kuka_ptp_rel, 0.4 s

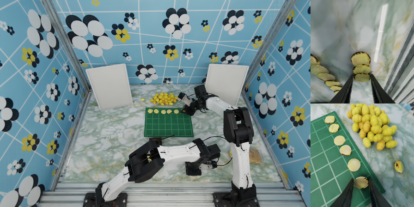R joints 13 132 100 -30 -26 -39, 513 -116 29, 32 52 -79, 84 -54 -1, 34. L joints -71 131 105 -64 -1 18, 140 -110 13, 0 2 -100, -100 -1 0, 39. Camera -114 62 882, 62 1 -78, 0 -100 -1

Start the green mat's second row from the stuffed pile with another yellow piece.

R: PTP_REL {A1 -0.19, A2 -1.16, A3 0.67, A4 -1.00, A5 -0.52, A6 0.07}
R: GRIP(46.5)
L: PTP_REL {A1 0.22, A2 -1.92, A3 -0.47, A4 0.15, A5 0.47, A6 0.28}
L: GRIP(23.5)
